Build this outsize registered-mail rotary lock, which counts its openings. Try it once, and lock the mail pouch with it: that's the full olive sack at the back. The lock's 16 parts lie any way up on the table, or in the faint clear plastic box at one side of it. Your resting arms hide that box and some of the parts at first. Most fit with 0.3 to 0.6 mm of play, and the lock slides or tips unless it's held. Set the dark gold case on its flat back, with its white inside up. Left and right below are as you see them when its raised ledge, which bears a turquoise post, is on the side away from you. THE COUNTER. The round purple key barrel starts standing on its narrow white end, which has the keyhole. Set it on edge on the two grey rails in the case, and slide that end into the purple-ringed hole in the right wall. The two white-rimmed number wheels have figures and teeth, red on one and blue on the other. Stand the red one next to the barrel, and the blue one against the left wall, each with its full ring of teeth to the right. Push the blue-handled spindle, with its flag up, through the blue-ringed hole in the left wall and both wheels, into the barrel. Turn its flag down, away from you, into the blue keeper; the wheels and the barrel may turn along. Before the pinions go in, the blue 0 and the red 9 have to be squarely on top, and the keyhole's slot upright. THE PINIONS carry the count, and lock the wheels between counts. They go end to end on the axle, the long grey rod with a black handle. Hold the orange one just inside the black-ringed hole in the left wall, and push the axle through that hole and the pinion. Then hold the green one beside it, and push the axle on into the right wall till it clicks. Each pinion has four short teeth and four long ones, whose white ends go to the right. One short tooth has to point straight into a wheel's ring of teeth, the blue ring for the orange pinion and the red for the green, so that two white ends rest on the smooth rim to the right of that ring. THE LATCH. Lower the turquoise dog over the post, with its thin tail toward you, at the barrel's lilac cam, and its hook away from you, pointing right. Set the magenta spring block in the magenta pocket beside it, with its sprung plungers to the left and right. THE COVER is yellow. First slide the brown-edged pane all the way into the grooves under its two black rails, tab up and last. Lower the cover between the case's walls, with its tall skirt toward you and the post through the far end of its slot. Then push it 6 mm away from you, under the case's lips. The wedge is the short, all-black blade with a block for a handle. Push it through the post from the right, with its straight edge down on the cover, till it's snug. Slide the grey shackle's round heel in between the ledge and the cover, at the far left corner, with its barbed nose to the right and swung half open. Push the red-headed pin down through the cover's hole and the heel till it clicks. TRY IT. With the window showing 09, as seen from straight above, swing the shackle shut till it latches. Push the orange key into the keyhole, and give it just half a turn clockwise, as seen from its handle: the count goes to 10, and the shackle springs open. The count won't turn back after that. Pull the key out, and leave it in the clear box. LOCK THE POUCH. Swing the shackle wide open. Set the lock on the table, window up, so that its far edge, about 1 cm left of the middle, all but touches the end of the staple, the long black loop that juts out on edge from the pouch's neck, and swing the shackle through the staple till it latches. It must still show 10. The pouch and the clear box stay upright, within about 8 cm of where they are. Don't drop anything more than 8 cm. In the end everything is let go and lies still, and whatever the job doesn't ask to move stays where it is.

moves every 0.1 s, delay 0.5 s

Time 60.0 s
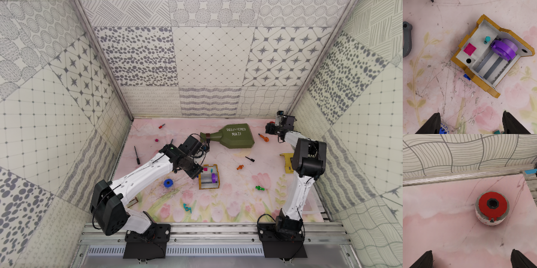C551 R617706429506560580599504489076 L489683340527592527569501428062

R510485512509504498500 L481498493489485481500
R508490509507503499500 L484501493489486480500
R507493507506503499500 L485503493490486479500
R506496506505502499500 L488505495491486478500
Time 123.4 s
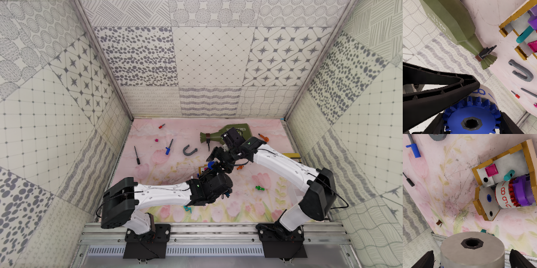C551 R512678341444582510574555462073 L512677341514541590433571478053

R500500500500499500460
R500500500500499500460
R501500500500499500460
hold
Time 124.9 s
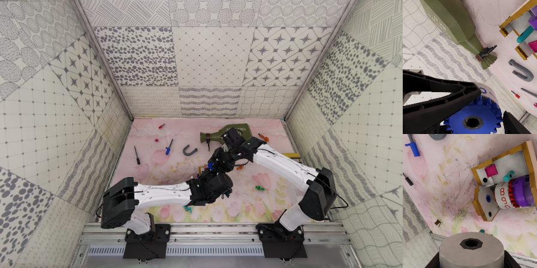C551 R512679341445583509576555464054 L512677341514541590433571478062

R499498500
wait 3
R499498500
hold
R499498501
R499498501
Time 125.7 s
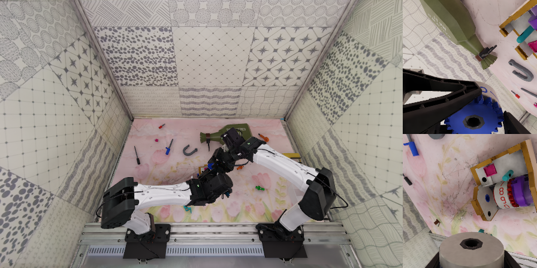C551 R512679341445583509575554463054 L512677341514541590433571478062

R499498501
hold
hold
hold
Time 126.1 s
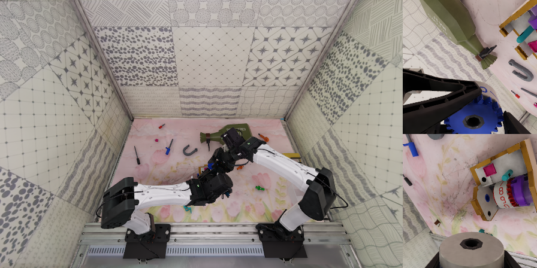C551 R512679341445583509575554463054 L512677341514541590433571478062

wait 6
R501501500 L499498495
R501501499 L498496491
L495490480499499499500
L491483473498498499500
R501502500 L485479481492492495500
R501502500 L479480494487487492500
R502502500 L472489502483483491500
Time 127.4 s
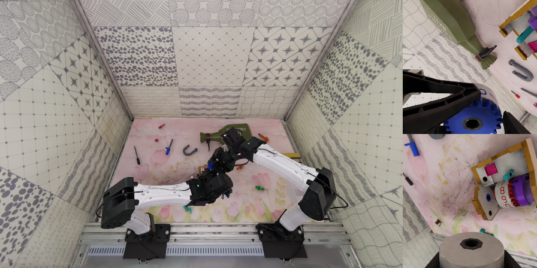C551 R512679341444583509575555463054 L512677339515542590433571478062

R502502499 L468500503481483491500
R503503498 L468504502480483490500
R503503498 L467507501480483490500
R505504496498500497490 L463507503480482490500
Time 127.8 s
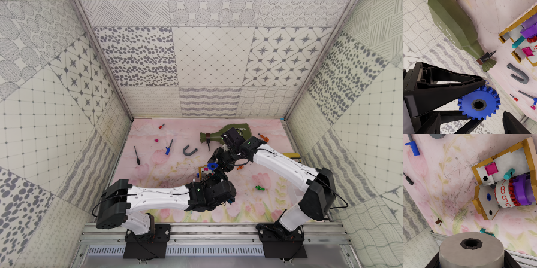C551 R512678341444582509575555463054 L513670332517546587438574473062

R505504495498499497490 L462505505481480489500
R505504495498499497490 L464504504482480488500
R503502497 L470505500482482486500
L473507497482483486500
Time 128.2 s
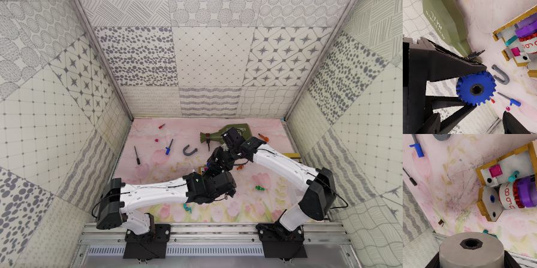C551 R511678342443581511573557463054 L508670333512560579452573452062

L474508497482483486500
L475507497482483486500
R499499501 L476507497482483485500
R499499501 L476507497482483485500
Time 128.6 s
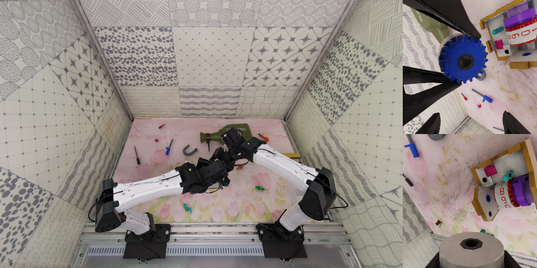C551 R512679341445583509575554462054 L498671336506571570473568432062

R499499502 L477507496483483484500
R498501501506494499490 L478509495483483485500
R497504500511488497490 L479510494483483485500
R496507499515483495490 L479514493482483485500
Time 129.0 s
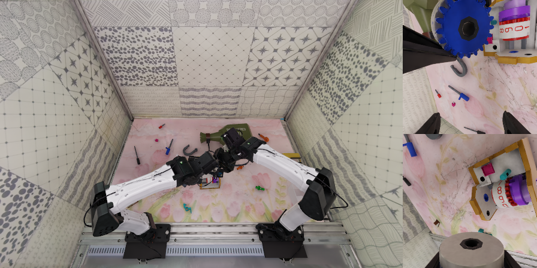C551 R513679341445583508575554462054 L491673337506581559496559419062

R495508498518481494490 L478516493482483486500
R494508499519480494490 L479517491482484486500
R494507500520479494490 L480517491482484485500
R494505502521479494490 L481517491482484484500
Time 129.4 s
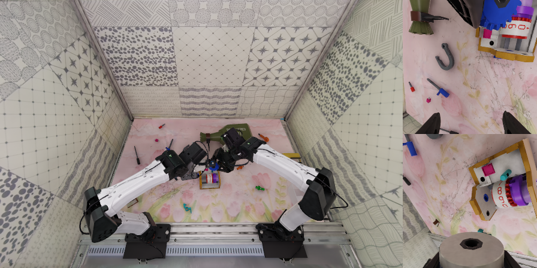C551 R513680341446583508577554466054 L484673339510586549521547414062

R494505502521479495490 L482516491482484484500
R494505502521479494490 L484515491483484484500
R494504502521479494490 L485515491483484483500
R494503503521479494490 L486515491484484483500
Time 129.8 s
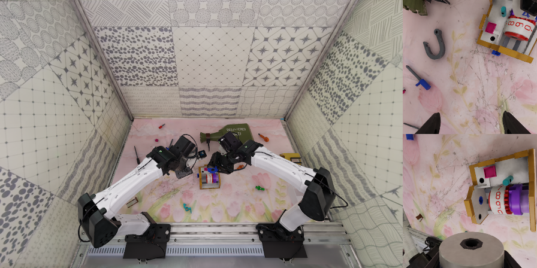C551 R512683338449586510585551491054 L477676340515590540544530415062

R494503503521479494490 L487515492484484482500
R494503503521479494490 L489514492485484481500
R493502503521478494490 L490513494486484481500
R493502503520478494490 L491512494487484480500
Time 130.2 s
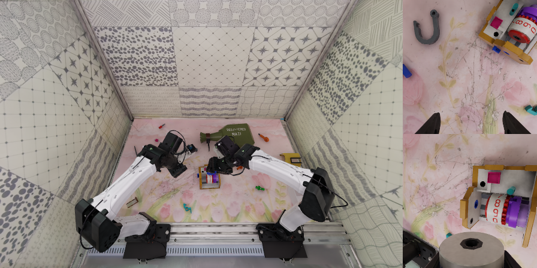C551 R511687337453587514588545518054 L470679341523592532563511423062

R493502503520478494490 L492512495487484480500
R493503503520479493490 L493512495487484480500
R493503502520479493490 L494512496487484480500
R493503502520479493490 L496514496488484479500
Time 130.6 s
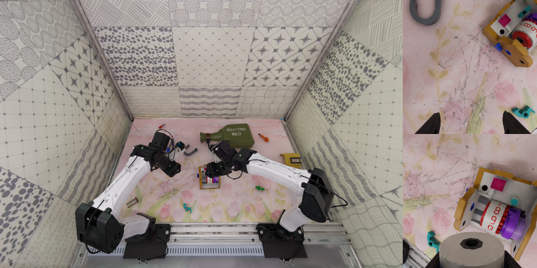C551 R510690336456588518584533543054 L464683340532591526577490437062

R493503503520479493490 L496516496487484479500
R493503503520479493490 L499519496487484478500
R492502503520479493490 L501519497487484478500
R492502503519479492490 L504514497490489483500
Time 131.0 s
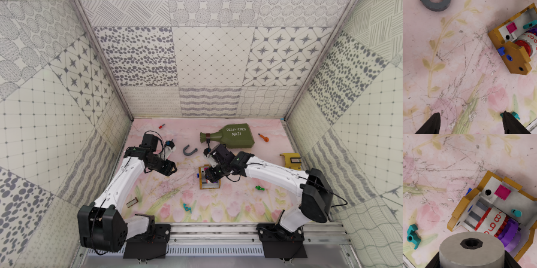C551 R508692336458588523574518565054 L459686341543587524585471455062

R492502503519479492490 L505508497493494488500
R492503503519479492490 L506503497496498492500
R492505503519480491490 L505504496496499494500
R492505503518480491490 L504505494496499495500
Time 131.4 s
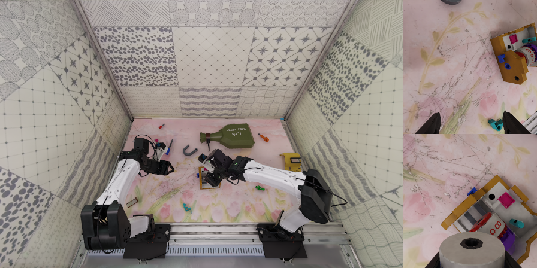C551 R508696335461588528558500582054 L456691341553581525585453475062

R491505503518480491490 L503506493496500496500
R492507503518481491490 L502505494496500497500
R492509502517481490490 L501503497497500498500
R493507503513486492490 L501502497
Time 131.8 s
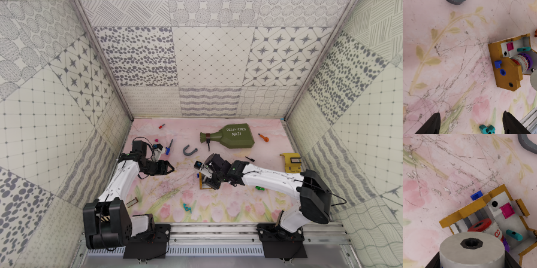C551 R506697334462586533538482591054 L457691342557578527582447480062

R493507504513486492490 L501501497
R493509503513486491490 L500501497
R494511502511488492490 L500501498
R495509502508492495490
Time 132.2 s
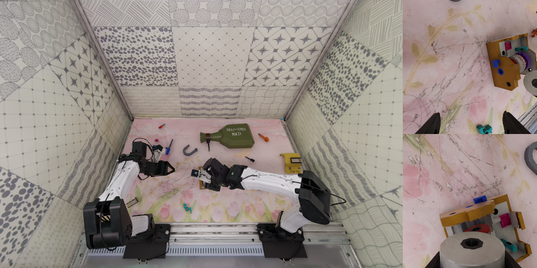C551 R505699333462584539516465592054 L457693341559576525581444482062

R496506503505496498490
R496504504503499499490
R496503503
R496504502
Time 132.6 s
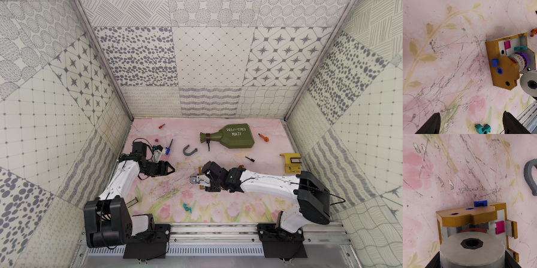C551 R504700333463583542499454589054 L458693340560576524580443483062

R496503502
R497502501
R498500501
hold
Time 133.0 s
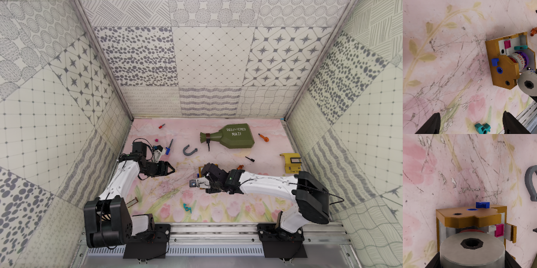C551 R504700333463582544494451587054 L458693340560576524580443483062

hold
hold
R499501501
R500503503499500499490
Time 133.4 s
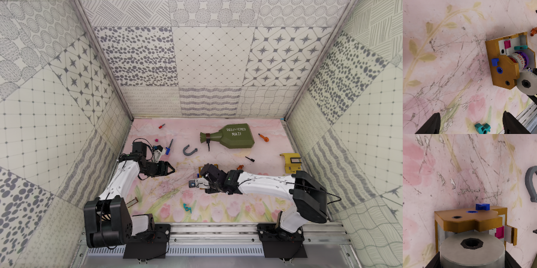C551 R503701333463582545494450587054 L458693340560576524580443483062

R499504503
R498503504
R497502505
R496502506
R496502507
R497503507
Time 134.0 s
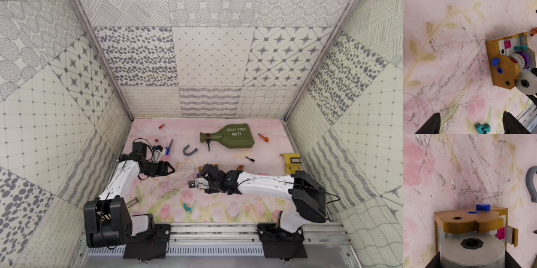C551 R503703333464582544494451587054 L458693340560576524580443483062

R498502507
R498504507
R498505507
R498507508
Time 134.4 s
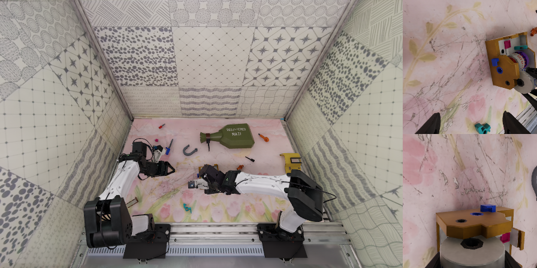C551 R503705334465583544493451587054 L458693340560576524580443483062

R499507509
R499507507
R499509507
R500510507
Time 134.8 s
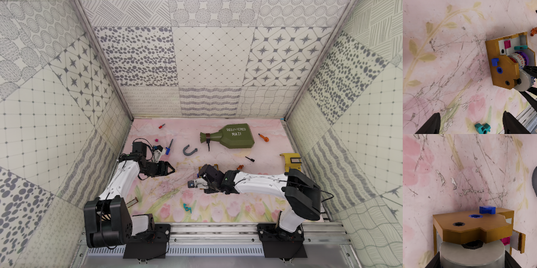C551 R502706335466583544493451587054 L458693340560576524580443483062

R500512507
R501512507
R501510504
R501510504
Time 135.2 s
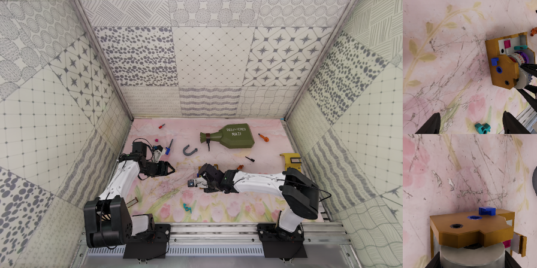C551 R502707336465582544494451587054 L458693340560576524580443483062

R501511504
R501513505
R501514505
R502512503
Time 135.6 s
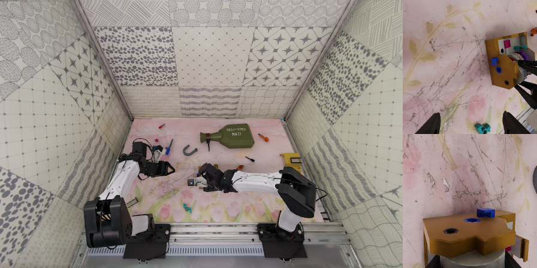C551 R502710338465582545495450586054 L458693340560576524580443483062

R502511502
R502510502
R502509502
R502507501
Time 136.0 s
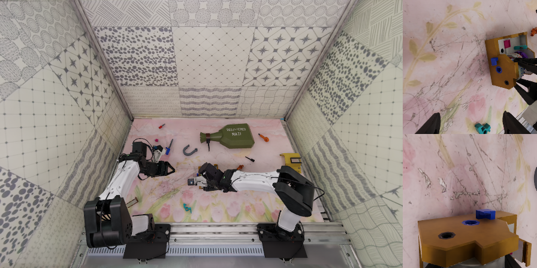C551 R502712340465582546495450586054 L458693340560576524580443483062

R502506500
R503505500
R502505499
R503505500
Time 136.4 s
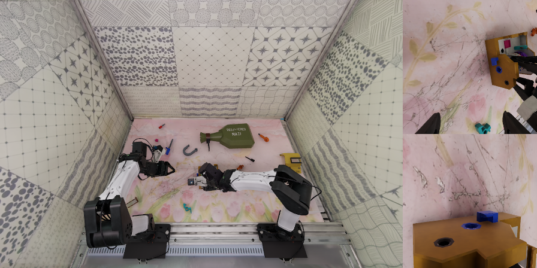C551 R501713341465582546495450586054 L458693340560577524580443483062

R502505499
R502504499
R502503499
R502503499
R502503499
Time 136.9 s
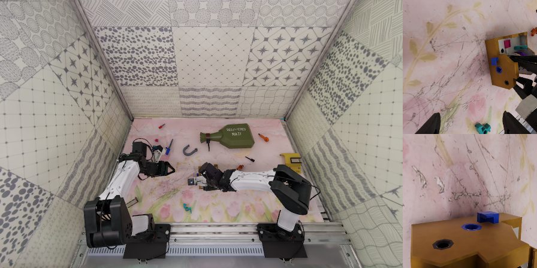C551 R501714341464582545495450586054 L458693340560577524580443483062

R502502499
R502502499
R502502499
R502502499
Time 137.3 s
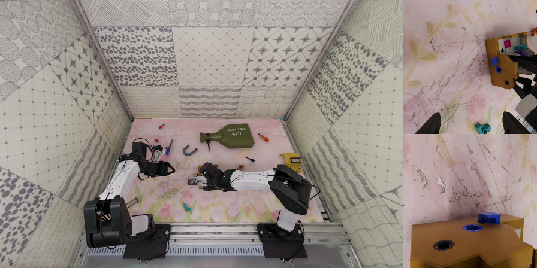C551 R501714341463582544494450587054 L458693340560577524580443483062

R502502499
R502502499
R502502499
R502502499
R502502499
R502502499
R502502499
R502502499
R502502499
R502502499
R501501499499500499516
R500500499500500500516
R500500499500500500514
R498497500
R497497500
R497497500
R497497500
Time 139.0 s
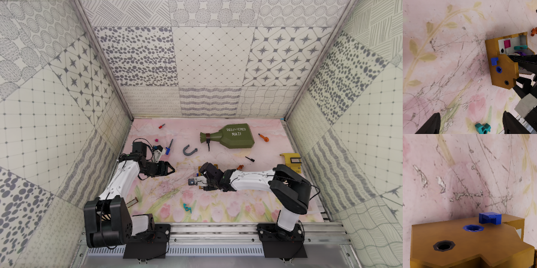C551 R502715341464582544493451587067 L458693340560577524580443483062

R497497500
R497497500
R497497500
R498497501
R498497501
R498497501
R498497500
R498497501
R498497501
R498497501
R498497501
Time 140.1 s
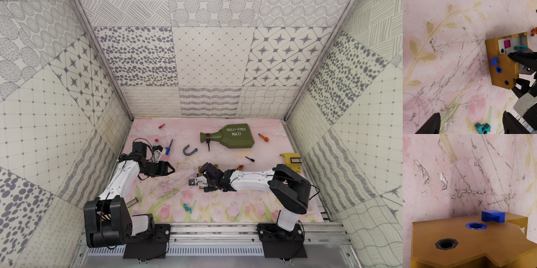C551 R502715341464582544493451587068 L458693340560577524580443483062

R498497501
R498497501
R498497501
R498498501
R498498501
R499498501
R499498501
R499498501
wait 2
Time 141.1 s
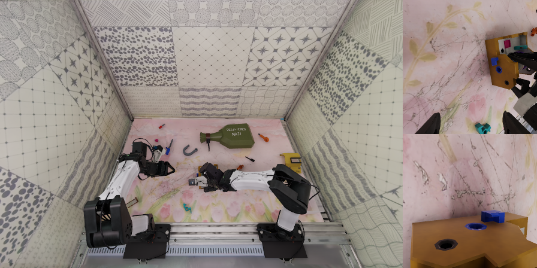C551 R502715341464582544494451587068 L458693340560577524580443483062

hold
R500497498 L496506513503500505478
R499495496 L492513526506500511478
R500494495500500500500 L490514532508500513488
R500492494 L488512541512500515500
R501490494 L485510547515499516500
R502491494 L486507547515499515500
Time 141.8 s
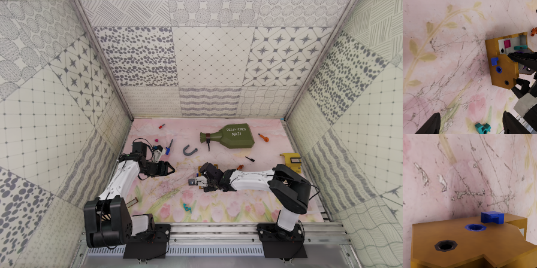C551 R502715341464582544494451587068 L457693340559577524581443483052

R504483489 L485506550516498516500
R506475485 L484506553517498517500
R506472484 L485504551517498516500
R508470489497504500500 L484505553518497516500
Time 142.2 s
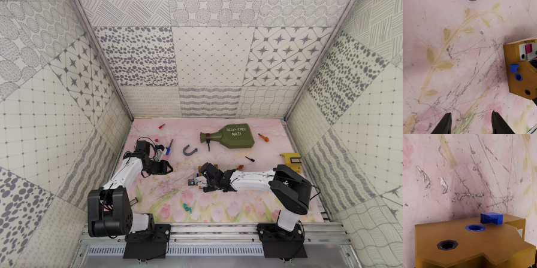C551 R501714340463582544494451587068 L455701347549583526587454482040

R511474493495508501500 L484505555519497517500
R514479495493509500500 L485503553518497516500
R518483497491511501500 L485503555519497516500
R520486498488513502500 L484501558520496516500
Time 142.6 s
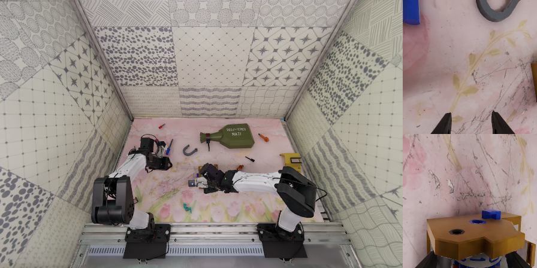C551 R502708336461581543494451587068 L451707358536587533593469480040

R520488499488513503500 L485500556520496515500
R525488500486516505500 L489493544517498511500
R528487500485517506500 L492487532514499507500
R531486500483519508500 L495483524511500504500
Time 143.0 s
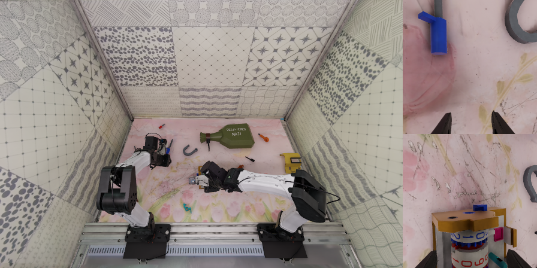C551 R503700335462582543501454589068 L447713368523588541597485480040

R532487499483519508500 L497485520509500503500
R533490497482519509500 L498487517508500502500
R533493495482519509500 L499487516507500502500
R535496495481519509500 L499489513506501502500
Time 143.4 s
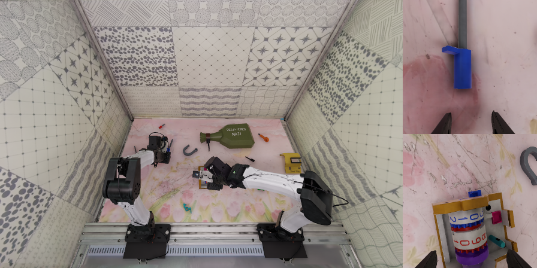C551 R510696336463585539516465592068 L444717377512586550598496481040

R536500493480519508500 L500493509504501501500
R536503492480518508500 L501498503
R534503491480518509500
R533503491481518510500
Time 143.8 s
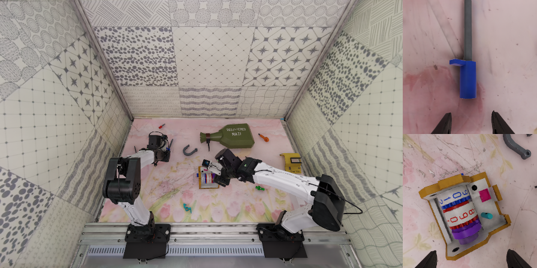C551 R519690339461585535539480590068 L443715380511584554598499482040

R532503491481518510500 L501502498
R531504491481517511500 L501502498
R530504491481517511500 L500502498
R529505491482517512500 L500502498
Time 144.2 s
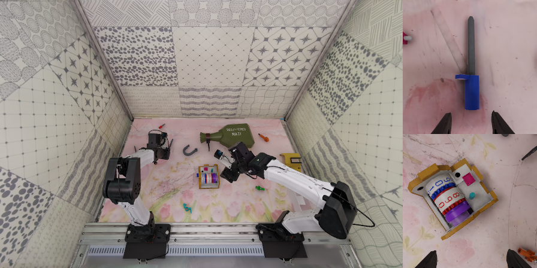C551 R530688340459586531558499581068 L443713383510582557598501481040

R528505490482517513500 L500502498
R526507490482516513500 L500502498
R523507490483516514500 L500502499
R513507489486510510500 L500502499
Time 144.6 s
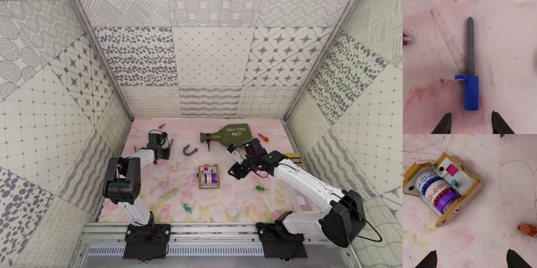C551 R541687342455585528573517566068 L443713383510581557598501481040

R510507489487509510500 L500502499
R509506490488509510500
R512508491488510510500
R508507491491507508500
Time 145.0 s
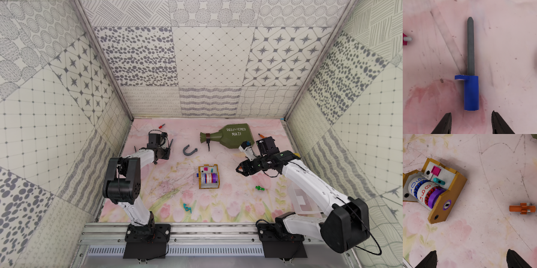C551 R551688343450582527582534547068 L443713383510581557598501481040

R503507491492505507500
R500508491493504507500
R502509493493505507500
R503509495494506507500
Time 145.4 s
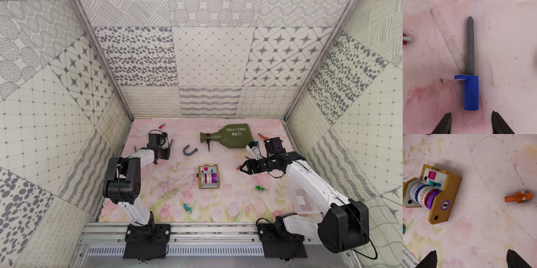C551 R555689343446580526583545533068 L443713383510582557598501481040

R503508496494506507500
R501506497495505507500
R499504497496503505500
R498502496498501504500
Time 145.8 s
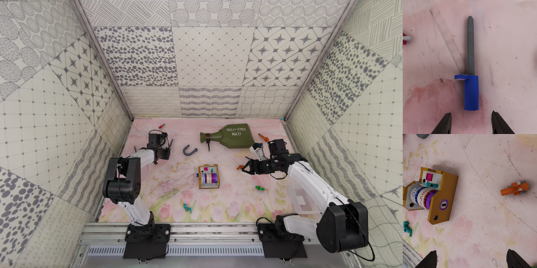C551 R557691342444579525582551525068 L443713382510582557598501481040

R498502496498500503500
R498503495498500502500
R499502495
R499502496
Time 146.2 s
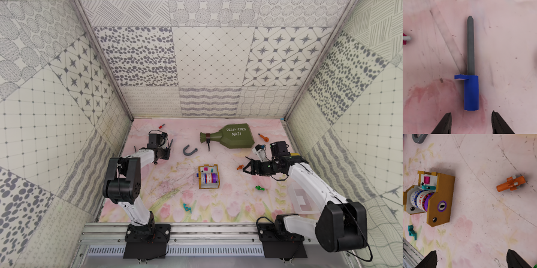C551 R558693342442577526581556518068 L443713382510582557598501481040

R500501497
R500501498
hold
hold
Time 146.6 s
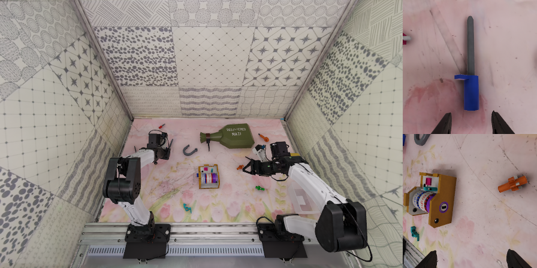C551 R558693341441576525580557517068 L443713382510582557598501481040

hold
L501506503
L502510506
L503512508
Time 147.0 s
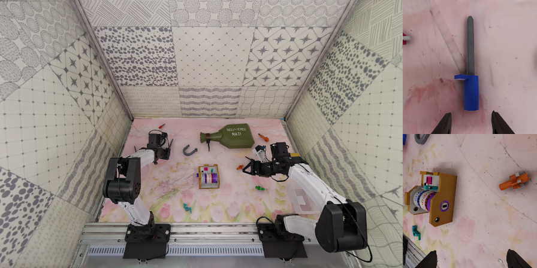C551 R557693341440576525580558517068 L443713382510582557598501481040

L502508511
L501500512503500500500
L500497513504499500500
L500496514504499500500
L501497516505499500500
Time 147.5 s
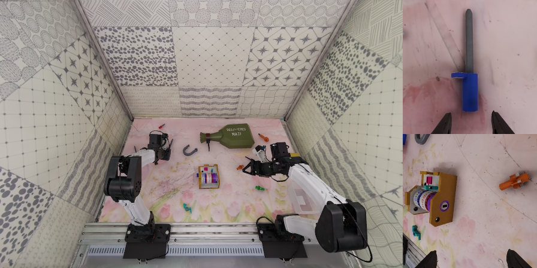C551 R557693341440576525580558517068 L444717382511584554598500480040

L500496516505499500500
L500495516505499500500
L500496514504499500500
L500496512503499500500
